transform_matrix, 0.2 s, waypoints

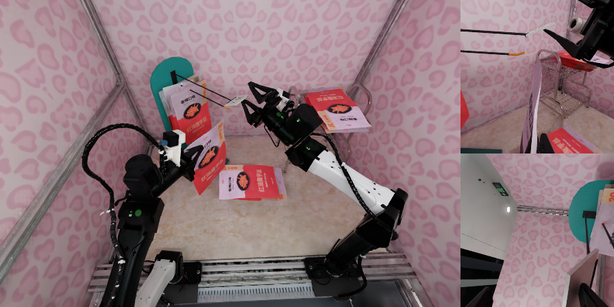R 377 23 547, 68 64 35, 26 24 -94, 69. L 253 177 441, 75 -66 2, -66 -75 7, 4. Camera -145 95 870, 66 -2 -75, -3 -100 0
right matrix: 0.686 0.260 0.679 0.377 -0.727 0.240 0.643 0.023 0.003 -0.935 0.354 0.547; gripper: 0.069
left matrix: 0.029 -0.658 0.752 0.253 0.062 -0.750 -0.658 0.177 0.998 0.066 0.019 0.441; gripper: 0.004

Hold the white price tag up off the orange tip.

right matrix: 0.683 0.252 0.686 0.378 -0.731 0.236 0.640 0.024 -0.001 -0.938 0.345 0.545; gripper: 0.068
left matrix: 0.027 -0.656 0.755 0.263 0.060 -0.752 -0.656 0.169 0.998 0.063 0.020 0.440; gripper: 0.001
